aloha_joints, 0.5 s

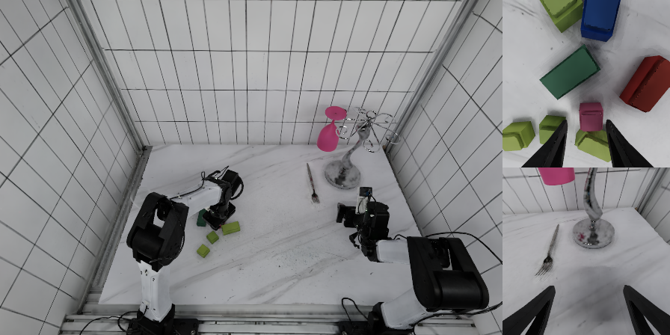R joints -2 90 24 37 0 2, 388 -313 76, 88 -2 -48, -4 -100 -3, 94. L joints -25 113 76 -50 -10 -76, 347 173 33, 11 12 -99, 78 -62 1, 50. Camera -119 47 893, 64 1 -76, 1 -100 0
[-0.438, 1.980, 1.335, -0.878, -0.173, -1.333, 0.54, -0.041, 1.573, 0.420, 0.653, 0.000, 0.039, 1.00]

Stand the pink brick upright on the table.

[-0.438, 2.037, 1.362, -0.867, -0.182, -1.342, 0.53, -0.041, 1.573, 0.420, 0.653, 0.000, 0.039, 1.00]
